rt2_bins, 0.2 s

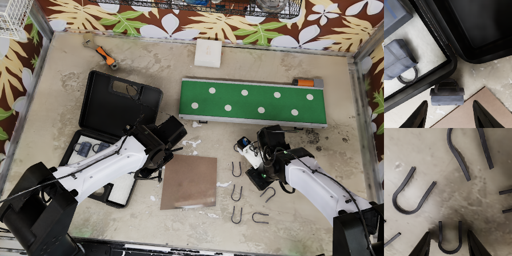R 269 -199 15, 9 9 -99, 68 -74 0, 46. L 272 118 43, 11 9 -99, 72 -70 2, 56. Camera 62 -3 875, 37 2 -93, 8 -100 1

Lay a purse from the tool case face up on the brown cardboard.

0 128 128 128 128 128 128 133 128 128 124 128 127 128 105
